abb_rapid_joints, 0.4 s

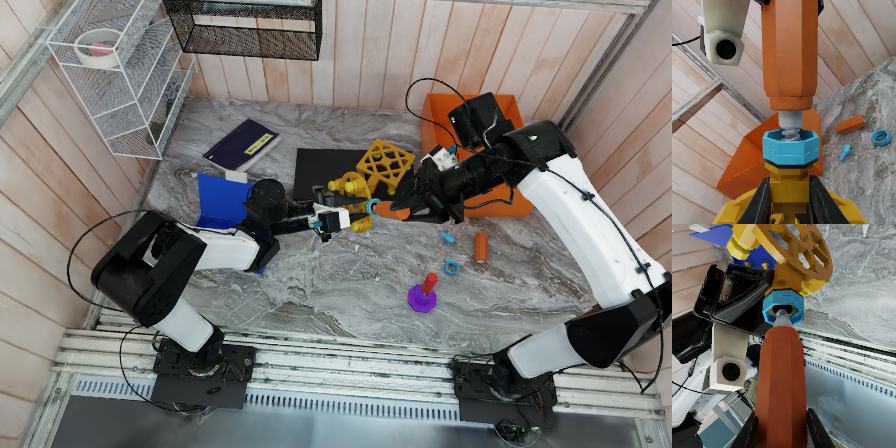R joints 31 85 94 -76 -38 51, 214 -60 298, -5 70 -71, -25 -70 -67, 29. L joints -30 87 29 60 45 40, 267 8 218, 25 -97 2, -72 -20 -67, 22. Camera -186 33 894, 52 3 -85, 7 -100 1
T_ROB_R: MoveAbsJ [31.4,84.7,94.2,-76.2,-38.1,51.2], vmax, fine, tool0;
T_ROB_R: g_MoveTo 28.7;
T_ROB_L: MoveAbsJ [-29.7,87.1,29.3,60.0,44.9,39.7], vmax, fine, tool0;
T_ROB_L: g_MoveTo 21.9;

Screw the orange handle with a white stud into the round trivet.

T_ROB_R: MoveAbsJ [31.6,85.7,93.3,-74.0,-38.1,51.5], vmax, fine, tool0;
T_ROB_R: g_MoveTo 22.5;
T_ROB_L: g_MoveTo 0.0;
